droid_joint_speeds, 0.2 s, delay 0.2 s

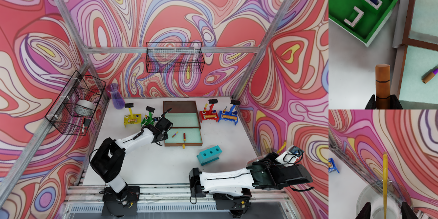R joints -91 22 44 -51 -38 -20, 101 -467 266, 61 -70 -37, -75 -66 1, 36. L joints -42 95 64 -35 -16 -49, 315 88 86, 46 -4 -89, 18 -97 14, 15. Camera -122 58 885, 64 0 -77, -1 -100 -1

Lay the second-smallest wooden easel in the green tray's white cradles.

[0.00, 0.00, 0.00, 0.00, 0.00, 0.00, 0.60, 0.06, -0.11, -0.23, 0.32, -0.24, -0.50, 0.89]
